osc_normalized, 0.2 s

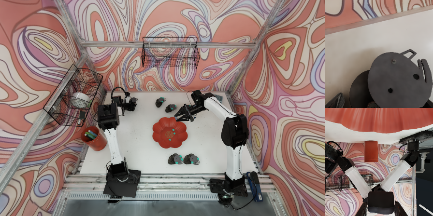R 330 12 191, -34 85 -40, -93 -37 1, 30. L 557 399 17, 82 -22 -53, -26 -97 1, 84. Camera -143 55 895, 61 7 -79, 10 -99 0

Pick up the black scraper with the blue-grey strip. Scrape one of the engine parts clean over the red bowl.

[0.000, 0.000, 0.000, 0.000, 0.000, 0.000, 1.00, -0.105, 0.004, 0.104, -0.018, 0.050, -0.009, -0.83]
